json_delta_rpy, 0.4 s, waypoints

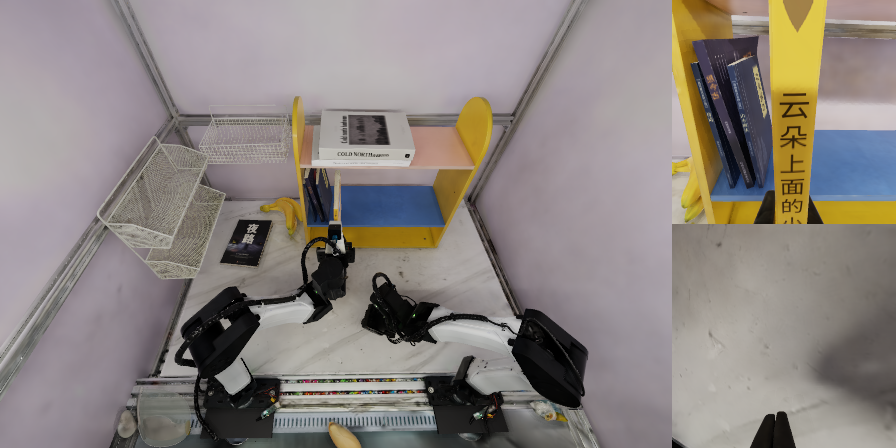R 180 -44 44, 27 49 -83, -18 -82 -54, 0. L 366 42 266, 100 -3 7, -4 -100 2, 9. Camera -117 50 893, 63 -1 -78, -1 -100 0

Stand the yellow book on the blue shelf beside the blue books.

{"right": {"position": {"x": -0.1, "y": -0.2, "z": -0.2}}, "left": {"position": {"x": 7.2, "y": -0.8, "z": -6.8}, "rotation": {"roll": 0.3, "pitch": 0.4, "yaw": 0.7}, "grip": 0.00}}
